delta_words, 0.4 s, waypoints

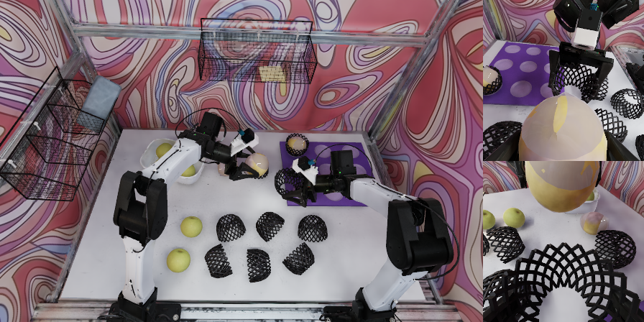R 176 744 491, -88 42 22, 26 4 96, 89. L 59 678 521, 91 41 -6, -1 -11 -99, 76. Camera 886, 2 78 62, 100 -3 0

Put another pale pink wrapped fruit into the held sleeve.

R left 11 up 11 away 9 tipaway 2 ccw 2 tipleft 3 close 11 L right 13 up 34 near 9 tipaway 5 cw 7 tipright 7 close 3
